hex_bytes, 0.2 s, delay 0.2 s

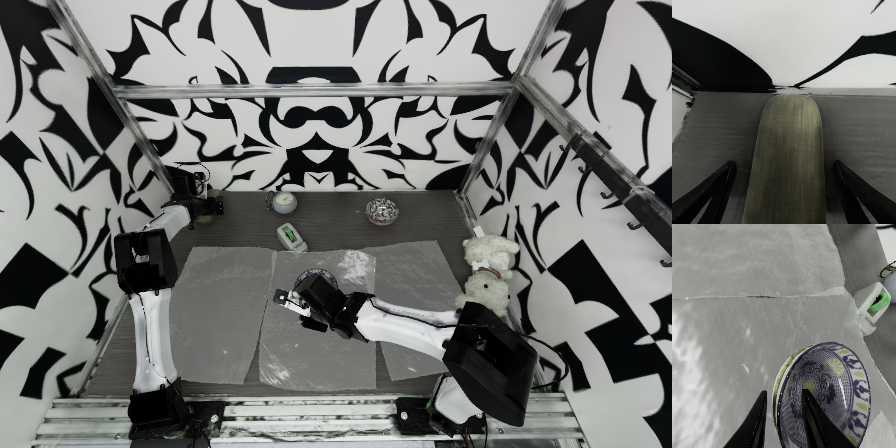R -74 724 300, -45 78 43, 26 -35 90, 30. L -476 772 712, -12 68 73, 99 10 8, 88. Camera 800, 0 78 63, 100 0 0

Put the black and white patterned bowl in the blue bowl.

7A994E7987B67FB8F8A92822809704800800800000
